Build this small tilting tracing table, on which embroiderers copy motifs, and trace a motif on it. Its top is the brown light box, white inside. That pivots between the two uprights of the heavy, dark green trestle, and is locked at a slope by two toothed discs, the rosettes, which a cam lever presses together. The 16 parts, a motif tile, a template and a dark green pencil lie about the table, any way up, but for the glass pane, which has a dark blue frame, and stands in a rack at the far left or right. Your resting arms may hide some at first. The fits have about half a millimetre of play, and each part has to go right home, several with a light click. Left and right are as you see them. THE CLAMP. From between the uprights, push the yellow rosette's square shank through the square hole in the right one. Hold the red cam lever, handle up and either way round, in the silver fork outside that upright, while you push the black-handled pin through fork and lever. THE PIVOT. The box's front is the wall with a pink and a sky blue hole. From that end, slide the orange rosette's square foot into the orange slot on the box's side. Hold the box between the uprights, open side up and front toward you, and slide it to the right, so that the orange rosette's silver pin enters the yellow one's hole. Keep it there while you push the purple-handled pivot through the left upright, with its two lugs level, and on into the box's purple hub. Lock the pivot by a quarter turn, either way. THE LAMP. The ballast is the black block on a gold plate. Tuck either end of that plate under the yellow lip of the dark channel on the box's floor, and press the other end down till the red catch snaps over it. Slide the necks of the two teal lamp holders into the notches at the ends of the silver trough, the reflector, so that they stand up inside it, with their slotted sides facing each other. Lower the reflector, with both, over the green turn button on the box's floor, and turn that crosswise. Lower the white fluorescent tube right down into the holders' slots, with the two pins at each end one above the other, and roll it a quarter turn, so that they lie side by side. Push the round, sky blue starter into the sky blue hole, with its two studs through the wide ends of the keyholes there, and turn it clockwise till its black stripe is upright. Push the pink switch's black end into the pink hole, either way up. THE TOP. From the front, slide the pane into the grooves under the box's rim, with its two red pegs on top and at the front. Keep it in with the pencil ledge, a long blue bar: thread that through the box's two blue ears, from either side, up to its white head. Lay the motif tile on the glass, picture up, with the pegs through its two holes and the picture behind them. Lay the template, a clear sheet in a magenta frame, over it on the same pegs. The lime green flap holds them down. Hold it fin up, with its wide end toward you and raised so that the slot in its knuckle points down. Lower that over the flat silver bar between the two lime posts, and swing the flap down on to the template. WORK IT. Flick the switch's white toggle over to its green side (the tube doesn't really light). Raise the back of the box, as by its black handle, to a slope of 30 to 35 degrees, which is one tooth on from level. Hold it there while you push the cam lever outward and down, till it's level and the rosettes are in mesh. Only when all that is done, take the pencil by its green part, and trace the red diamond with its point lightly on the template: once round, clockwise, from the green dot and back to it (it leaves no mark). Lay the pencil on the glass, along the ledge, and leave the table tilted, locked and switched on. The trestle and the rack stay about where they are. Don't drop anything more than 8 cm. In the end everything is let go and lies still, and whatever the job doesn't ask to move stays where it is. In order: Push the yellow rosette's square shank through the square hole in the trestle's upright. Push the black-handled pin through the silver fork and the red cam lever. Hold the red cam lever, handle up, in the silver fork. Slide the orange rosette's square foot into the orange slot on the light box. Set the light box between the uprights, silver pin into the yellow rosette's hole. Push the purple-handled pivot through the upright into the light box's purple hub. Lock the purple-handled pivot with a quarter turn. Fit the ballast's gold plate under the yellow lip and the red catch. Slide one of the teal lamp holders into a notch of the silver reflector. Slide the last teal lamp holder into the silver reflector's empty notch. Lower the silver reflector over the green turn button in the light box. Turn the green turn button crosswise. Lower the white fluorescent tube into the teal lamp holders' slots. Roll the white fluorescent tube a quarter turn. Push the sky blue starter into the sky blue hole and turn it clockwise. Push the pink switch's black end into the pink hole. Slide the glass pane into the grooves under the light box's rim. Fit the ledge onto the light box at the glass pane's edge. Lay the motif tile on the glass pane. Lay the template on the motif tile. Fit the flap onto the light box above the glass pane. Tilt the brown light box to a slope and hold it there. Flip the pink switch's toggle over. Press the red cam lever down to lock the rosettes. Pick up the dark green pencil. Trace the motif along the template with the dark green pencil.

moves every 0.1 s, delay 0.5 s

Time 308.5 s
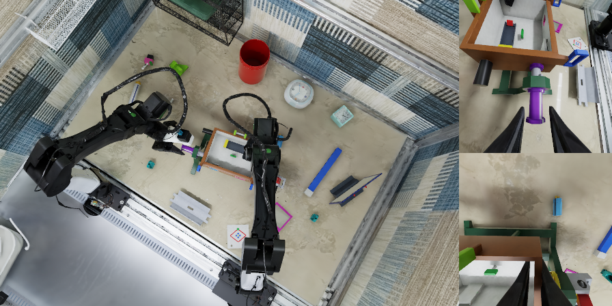C580 R523771297507598520594500467017 L462773302563570467468485407036

L500500499499500500463
L500500499500500500463
L500500500500500500476
L500500500500501500476
